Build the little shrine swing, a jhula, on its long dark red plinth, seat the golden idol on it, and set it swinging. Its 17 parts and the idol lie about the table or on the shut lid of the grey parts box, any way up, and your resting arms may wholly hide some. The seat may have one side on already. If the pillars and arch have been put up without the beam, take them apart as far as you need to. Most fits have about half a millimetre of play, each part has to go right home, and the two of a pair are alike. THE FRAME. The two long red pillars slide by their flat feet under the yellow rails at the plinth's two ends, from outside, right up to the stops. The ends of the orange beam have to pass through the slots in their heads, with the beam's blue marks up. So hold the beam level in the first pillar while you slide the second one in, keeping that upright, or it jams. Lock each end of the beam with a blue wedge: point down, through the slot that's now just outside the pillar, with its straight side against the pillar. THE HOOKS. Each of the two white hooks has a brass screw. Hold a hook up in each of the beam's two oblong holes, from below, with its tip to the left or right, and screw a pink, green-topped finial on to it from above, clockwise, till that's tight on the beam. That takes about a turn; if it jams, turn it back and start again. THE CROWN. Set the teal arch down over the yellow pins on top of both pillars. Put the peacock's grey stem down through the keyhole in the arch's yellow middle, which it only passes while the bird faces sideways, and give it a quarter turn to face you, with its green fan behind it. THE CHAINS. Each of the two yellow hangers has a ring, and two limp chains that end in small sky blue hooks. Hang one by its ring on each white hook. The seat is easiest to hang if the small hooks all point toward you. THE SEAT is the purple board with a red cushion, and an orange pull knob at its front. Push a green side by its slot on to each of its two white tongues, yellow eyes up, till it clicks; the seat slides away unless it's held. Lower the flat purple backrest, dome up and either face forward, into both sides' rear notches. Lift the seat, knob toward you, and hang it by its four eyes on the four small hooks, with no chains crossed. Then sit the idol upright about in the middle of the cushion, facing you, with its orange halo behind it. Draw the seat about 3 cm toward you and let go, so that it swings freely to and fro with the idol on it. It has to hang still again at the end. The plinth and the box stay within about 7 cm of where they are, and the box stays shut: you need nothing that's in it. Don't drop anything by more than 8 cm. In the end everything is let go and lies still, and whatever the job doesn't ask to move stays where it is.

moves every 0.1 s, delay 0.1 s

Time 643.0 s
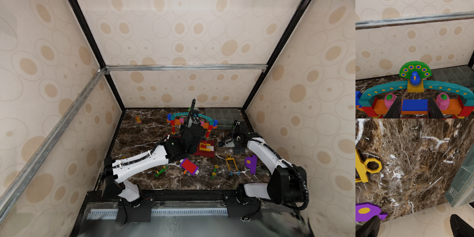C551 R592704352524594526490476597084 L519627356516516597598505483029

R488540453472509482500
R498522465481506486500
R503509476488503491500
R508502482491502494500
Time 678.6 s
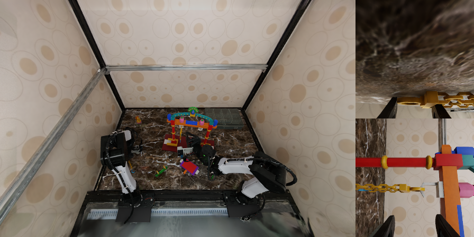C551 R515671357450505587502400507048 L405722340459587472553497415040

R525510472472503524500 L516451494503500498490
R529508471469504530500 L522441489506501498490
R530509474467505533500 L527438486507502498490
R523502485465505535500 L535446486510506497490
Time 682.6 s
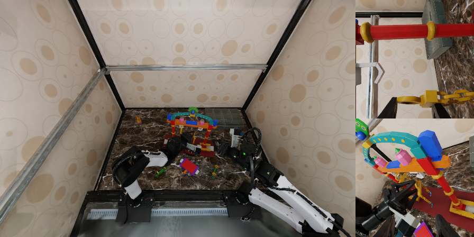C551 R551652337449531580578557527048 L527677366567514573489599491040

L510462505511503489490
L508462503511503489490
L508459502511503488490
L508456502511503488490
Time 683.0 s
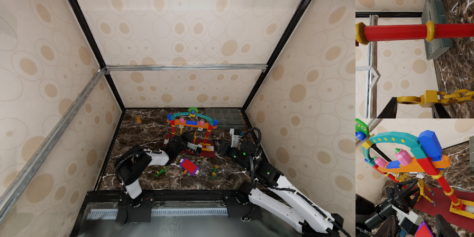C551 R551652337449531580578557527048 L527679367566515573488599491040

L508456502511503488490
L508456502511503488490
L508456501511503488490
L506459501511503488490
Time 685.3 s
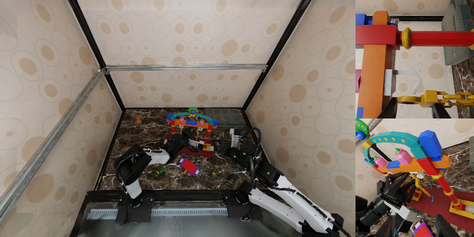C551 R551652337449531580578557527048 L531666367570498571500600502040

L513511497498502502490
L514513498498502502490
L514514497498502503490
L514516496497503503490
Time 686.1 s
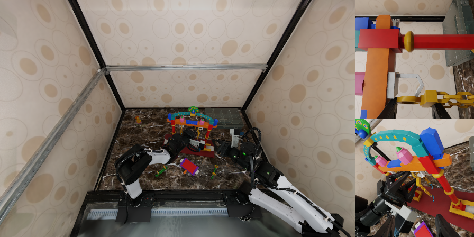C551 R551652337449531580578557527048 L531666367570498572501600502040

L514516495497504503490
L514516495497504503490
L514516495497504503490
L514516495497504503490
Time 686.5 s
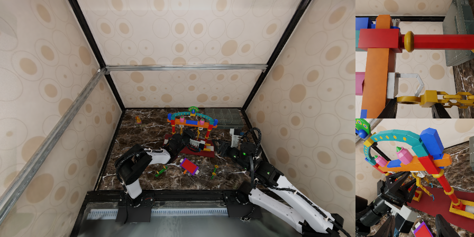C551 R551652337449531580578557527048 L531666368569498572501600502040

L514516495497504503490
L514516495497504503490
L514516495497504503490
L514516495497504503490
L514516495497504503490
L514516495497504503490
L514516495497504503490
L514516495497504503490
L512515496498503503490
L510514497498503503490
L508511497498502502490
L505510498498502502490
L504510498
L504509499
L505509498498502502490
L506509497498502502490
L506509497498502502490
L506509497498502502490
L506509497498502502490
L505509498
L504509499
L504509499
L502509500
L500508502499500502490
L498508504
L497508506499499502490
L497508505
L498507504
L495502504
L494499504
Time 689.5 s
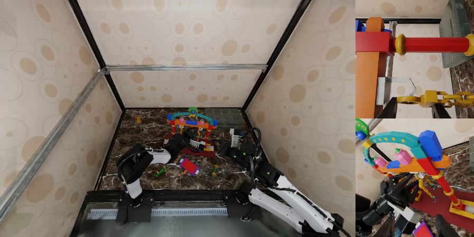C551 R551652337449531580578557527048 L532669367571500570499600500040

L494499504500497500490
L495499503
L495499503
L495499503
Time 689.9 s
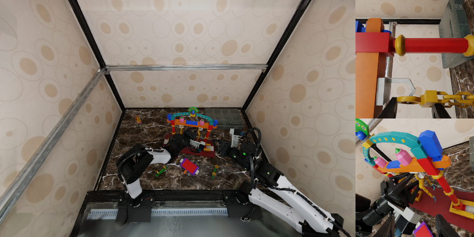C551 R551652337449531580578557527048 L532669367571501570499600500040

L496499503
L496499503
L496499503
L496499502
L497499501
L497499501
L498499501
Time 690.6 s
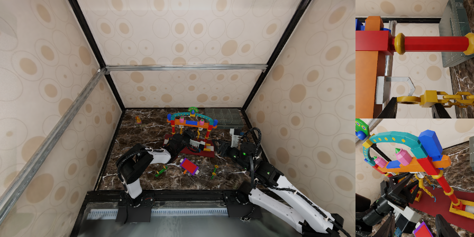C551 R551652337449531580578557527048 L532669368570501571499600500040

L498499501
L498499500
hold
hold
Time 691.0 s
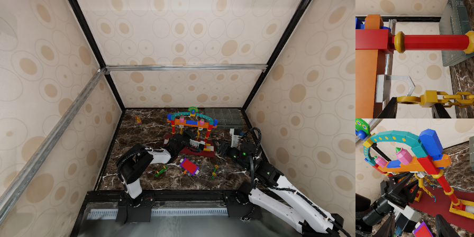C551 R551652337449531580578557527048 L531669368570501572499600500040

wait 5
L501499498
L503500496500501500490
L505501494500502500490
L507501493
L508502491500503500490
L509502491500503500490
L509502491500503500490
L510503492500503500490
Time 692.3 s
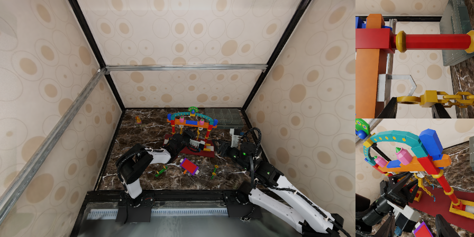C551 R551652337449531580578557527048 L532668368570500571499600500040

L509503493500503501490
L509504495
L510504495
L511505495500503501490
L511505495500503501490
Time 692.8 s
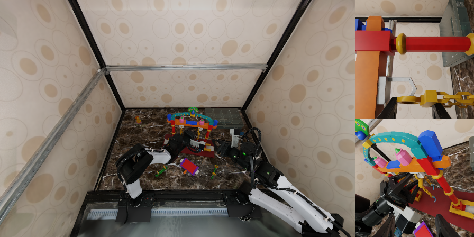C551 R551652337449531580578557527048 L532668367570500571499600500040

L511505495500503501490
L511505496500503501490
L511505496500503501490
L510505497
L507503499
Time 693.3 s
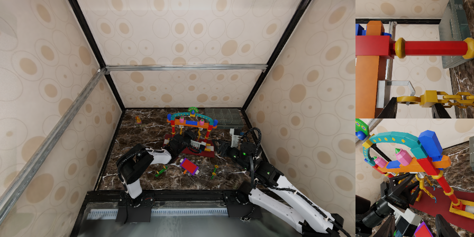C551 R551652337449531580578557527048 L534670366571501570498600500040

L504500500
L502497500
L501498500
hold
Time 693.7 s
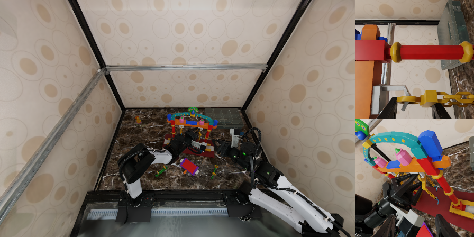C551 R551652337449531580578557527048 L535670367571501570498600500040

hold
hold
hold
hold
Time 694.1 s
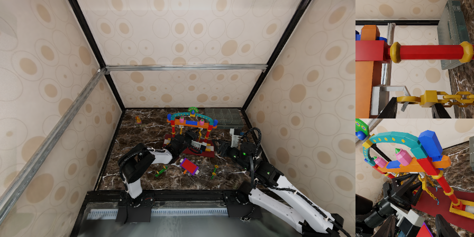C551 R551652337449531580578557527048 L535670366572501570498600500040

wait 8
L501501499
L502502499
L502503498499501500490
L501503499
L501502499
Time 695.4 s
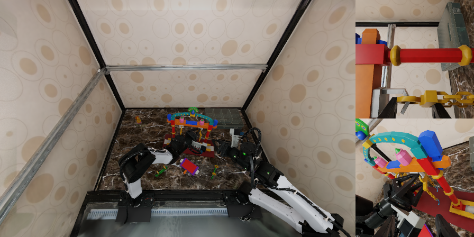C551 R551652337449531580578557527048 L535670366572501569498600500040

L500501500499500500514
L500501500499500500509
L500501500499500500506
hold
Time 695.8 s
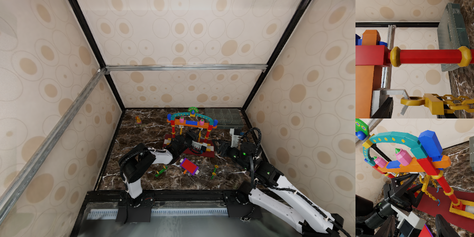C551 R551652337449531580578557527048 L536670366572501569498600500048

L496498498500499499500
L493496495
L490496493
L486497491500498499500
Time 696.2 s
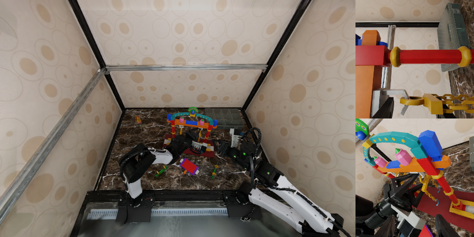C551 R551652337449531580578557527048 L535670365572501569498600500048

L482497486
L479497483
L480499481
L482500483
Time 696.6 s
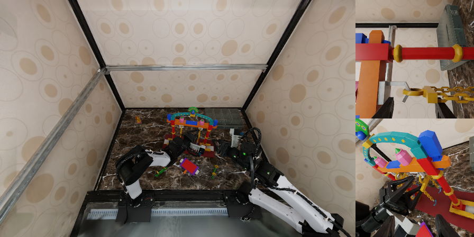C551 R551652337449531580578557527048 L532670361573501568499600501048

L484501486499497500500
L485503488499497501500
L486503490499497501500
L486504491498497501500
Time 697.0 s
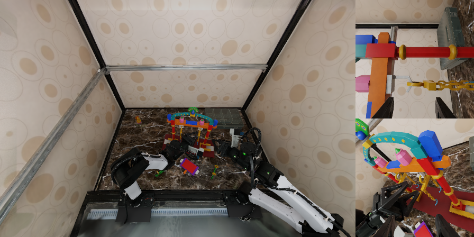C551 R551652337449531580578557527048 L529670357573500568499600501048

L488505494498497501500
L490504493498498501500
L491505491498499501500
L492506491
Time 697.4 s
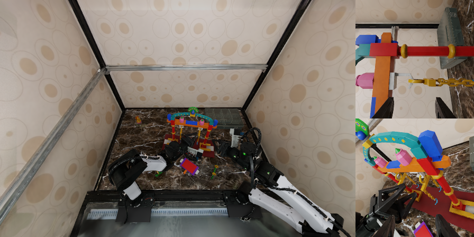C551 R551652337449531580578557527048 L529669355573500568499600501048

L492506493
L492505496
L491505498
L491505498
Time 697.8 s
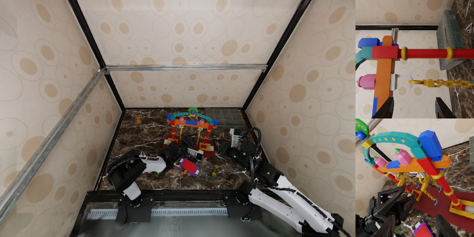C551 R551652337449531580578557527048 L529669354574500568499600501048

L491506498
L493505499
L496504500
L498504500
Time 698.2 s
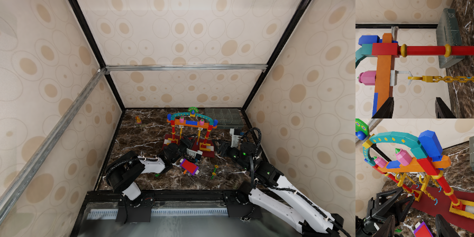C551 R551652337449531580578557527048 L527670354572500569499600501048

L499503500
L500503500
L500503500
L500502500
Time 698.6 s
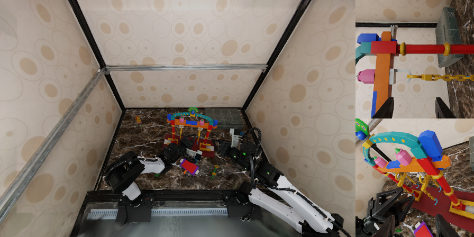C551 R551652337449531580578557527048 L527670354572501569499600500048

hold
hold
hold
hold
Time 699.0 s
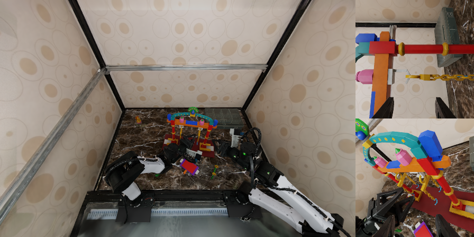C551 R551652337449531580578557527048 L527671354572502569498600499048

hold
R494521495498494492500 L497513497494503506500
R489542489496488485500 L493527493488504511500
R482563482494481476516 L485534487483505516508
R478578476493476469516 L478537483480506518508
R475581473493472466522 L475528483480505518511
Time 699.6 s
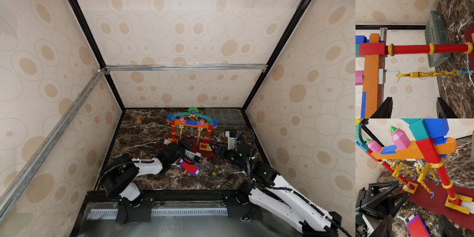C551 R546667333445545570583542538066 L522676350573519566486598487057

R477581473493471465514 L477520483480505517507
R476577474495472467520 L476522481479506518511
R474573475497471469514 L475522481479507519507
R471566477498471471509 L472522479479507519511
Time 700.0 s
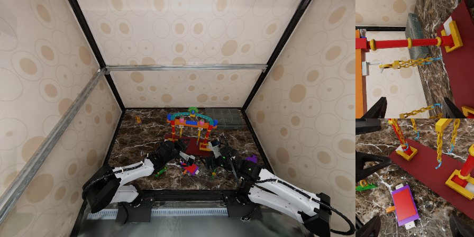C551 R539688327447567552580520556089 L514679346571538559473592473069

R468558481499472474500 L471523476478507520507
R477553483498477477500 L469524473477508521510
R485545485497482480500 L467523471476508522507
R491524492498489488500 L464526469474509523511
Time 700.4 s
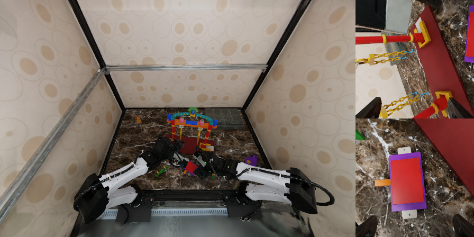C551 R532711320460586532566502575090 L503684339562564545454577455084

R494509497499494494500 L462528466472509524508
R497500499501497498500 L458528463471510525500
R498500498 L456528460469510526500
R500502497 L449529460467510529500
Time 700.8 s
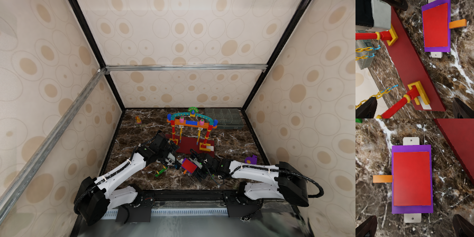C551 R530711320461587531564501577090 L493689334549582528440556443090

R500502498 L444528459466510531500
R501502499 L443529457464510531500
R501502499 L443530454463510530500
R502502499 L460523466473509522500
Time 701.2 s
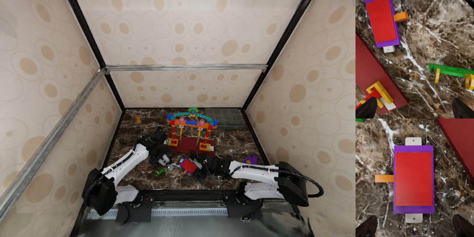C551 R530711319461587531563501578090 L476699325521598495425513435090

R502502499 L476512480484507513500
R502502500 L489502489492506506500
R502502500 L493499493494504504500
R502501500 L494499493494503503500
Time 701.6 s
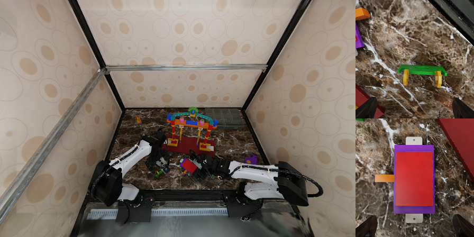C551 R530712319461587531563500578090 L473701323515598490423505437090

L494499493494503503500
L494499492493503503500
L494499492493503503500
L495500493494502503500
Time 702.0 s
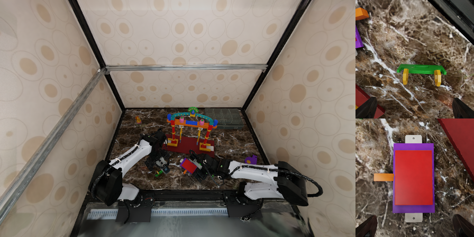C551 R530712319462587531563500578090 L473701323514598488422503438090

L496500493496501502500
L497500495497501501500
L499500497
hold
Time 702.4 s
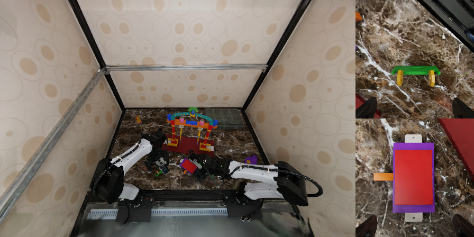C551 R530712319462587531563500578091 L472701321512598484421500439090

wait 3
R499504502500501501500 L504508501501499499500
R497509505500501502500 L506516501502498498500
R491514508501501503500 L507524498
R486517509501500503500 L506529495
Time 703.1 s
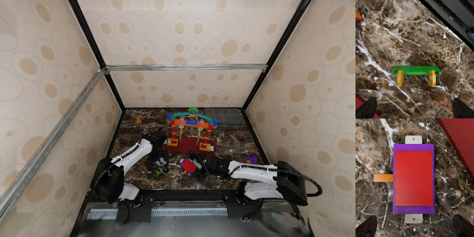C551 R529714320461587531563500578091 L472704321512598485421501438090

R489514506501500503500 L506523496
R490513505501499503500 L506520497
R491512504501499503500 L506518497
R493514503 L505518494
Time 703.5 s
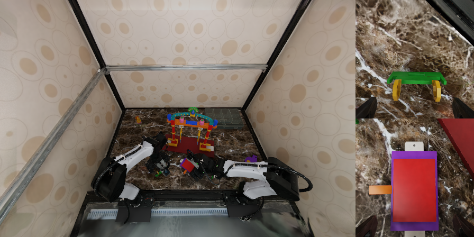C551 R526716322460586532563500578091 L473709321513598486422501438090

R496515502 L504515495
R497513501 L504513496
R498514500 L503511497
R499514499 L503511496
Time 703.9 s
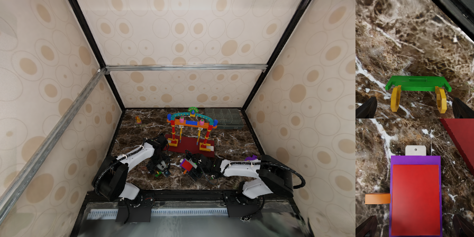C551 R524719323459586532562500578091 L474712321513598487422502438090

R502515498498500499500 L501510493498500500500
R503515497 L500508491497500501500
R504512497 L499507490497500501500
R504509497 L500506491
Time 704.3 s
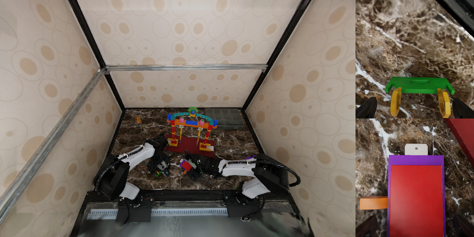C551 R523721323460586532562500578091 L474713321513598486422502438090

R504508497 L499506491
R504508496 L499506492
R505509496 L499506492
R505509496 L500505493
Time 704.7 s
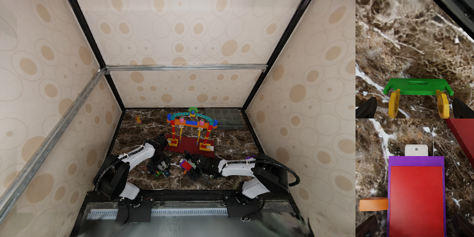C551 R523721323460586532562500578091 L473714320512598485421500438090

R504507497 L501503496
R501504499 L501501499
hold
hold
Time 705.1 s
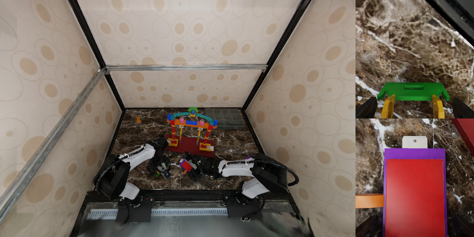C551 R524723323461586532563500578091 L473714319512598484422499438090

hold
hold
hold
hold
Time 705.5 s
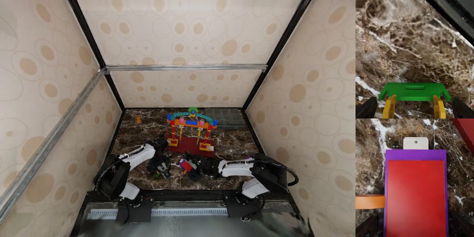C551 R524723323460586531562500578091 L474714319512598484422500438090

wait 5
R501500499499500499462 L500500499500500500460
R501500499499500499462 L500500499500500500460
R501500499500500499480 L500500500500500500473
R501500499500500499487 L500500500500500500487
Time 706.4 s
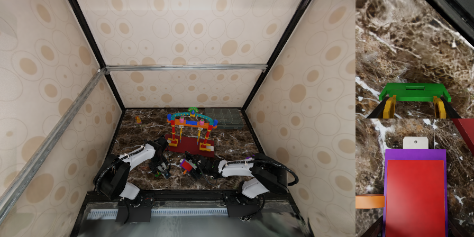C551 R524723323460586531562500578067 L474714319512598484422500438057

R501500499500500499487 L500500500500500500488
R501500499500499499487 L500500500500500500488
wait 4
R499493499499498500490 L500492502500498499490
R496486499499497500490 L499485503501496499490
R494484498499490501490 L502482507501488499490
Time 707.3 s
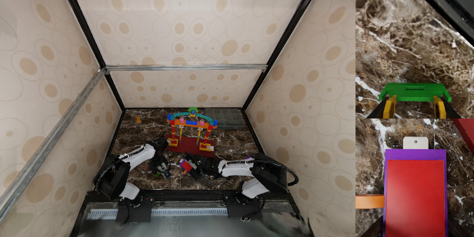C551 R524723323461587530562500579067 L473714318512598484422499437057

R492482499500484502490 L503480511502481499490
R490487501500476503490 L506486515504471498490
R488490502500471504490 L506494516504465498490
R486491503500468505490 L504497518504461499490
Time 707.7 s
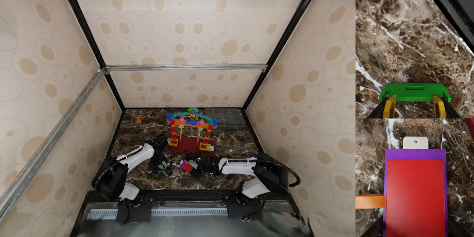C551 R526722322461590521548501587067 L474711320515598487437500422057

R484492503501466506490 L501499519504458500490
R484492503501466506490 L500497520504457500490
R485492502501466506490 L500496521505457500490
R489496500500469505490 L501495520505461499490
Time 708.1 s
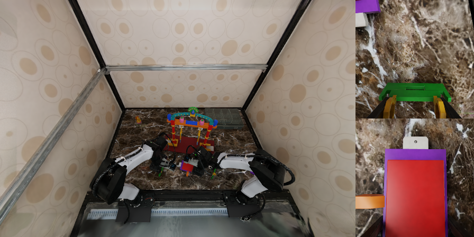C551 R525722324456590506519502598067 L475712323518598494475499403057

R492500499499473504490 L502497519504465498490
R490500502501481506490 L501501515503476499490
R488501504502487506490 L501505513503485500490
R489501502502492506490 L499506511503491501490
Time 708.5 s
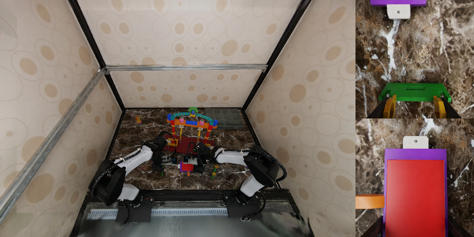C551 R524722326454589500503502600067 L476713324519598497496498400057

R490501501501495505490 L499506510503495501490
R492500501500497504490 L498503509504497501490
R494500500500498503490 L498501509504498501490
R494500499499498503490 L498501509504498501490
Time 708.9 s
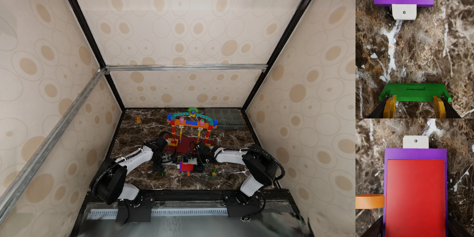C551 R524723326453589500501500600067 L476714324519598497499497400057

R494500499499498503490 L498501509504498501490
R494500500499499503490 L498501509504498501490
R494500499499499503490 L498501509504498501490
R495500499499499503490 L498501509504498501490
R496499500 L498501509504498501490
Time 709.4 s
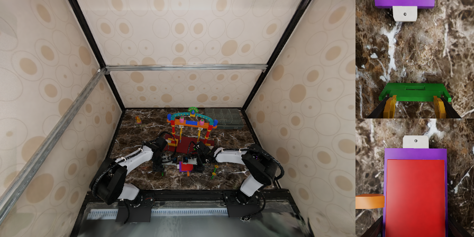C551 R523723326452588499500501600067 L476714324519598497499497400057

R497499500 L498501509504498501490
R498499500 L498501509504498501490
R499498501 L498501509504498501490
R499498501 L498501509504498501490
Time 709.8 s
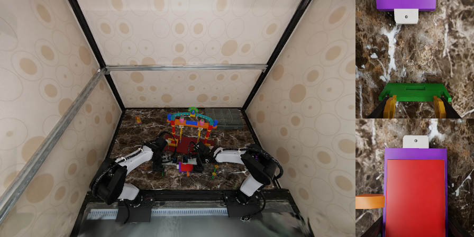C551 R522723326451587498499502600067 L476714324519598497500497400057

L498501509504499501490
L498501509504499501490
L498501509504499501490
L498501508504499501490
L498501506503499501490
L498500503
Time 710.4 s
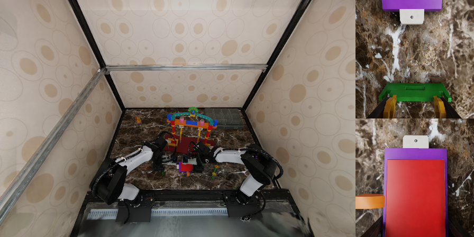C551 R522723326451587498499502600067 L476714326519598500500500400057

L498500502
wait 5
L500500500
L501500500500500500535
L501500500500500500535
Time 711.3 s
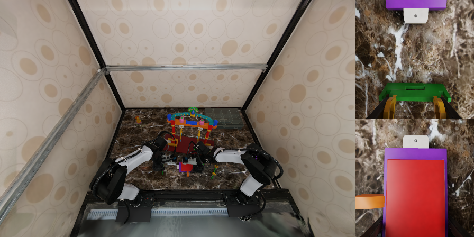C551 R522723326451587498499502600067 L475714327518598501501501400068

L502500498499500499522
L502499497
L503491498
L505483499500501497500
L509478498499502493500
